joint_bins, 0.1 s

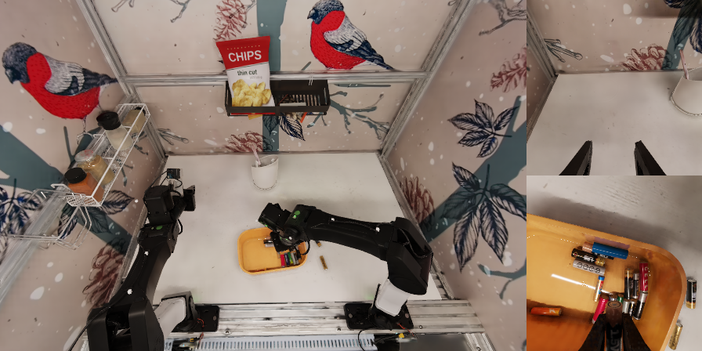R joints 59 101 75 -55 12 35, 219 -17 95, 25 4 -97, 35 -93 5, 14. L joints 9 63 37 3 12 4, 366 323 213, 92 -6 -39, -6 -100 1, 37. Camera -109 55 858, 63 0 -77, -1 -100 -1

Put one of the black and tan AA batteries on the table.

110 122 122 131 123 111 21 128 128 128 128 128 128 109
